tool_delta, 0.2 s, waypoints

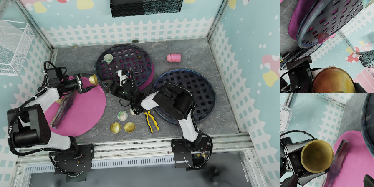R -203 761 448, -87 8 48, 24 93 27, 91. L -271 747 467, 82 35 45, -16 -62 77, 57. Camera 899, -2 89 46, 100 2 0

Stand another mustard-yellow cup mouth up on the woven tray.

R500474508513502503501 L484509493496493503488
